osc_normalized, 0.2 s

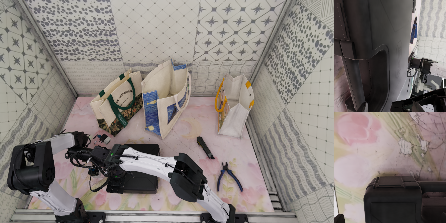R 146 151 95, 0 20 -98, 100 -2 -1, 94. L 235 190 99, -3 -91 -42, -2 -41 91, 45. Camera -112 -74 885, 63 2 -77, 1 -100 -1

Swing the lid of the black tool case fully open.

[-0.002, -0.005, -0.033, 0.000, 0.000, 0.000, -1.00, 0.000, 0.000, 0.000, 0.000, 0.000, 0.000, 0.06]
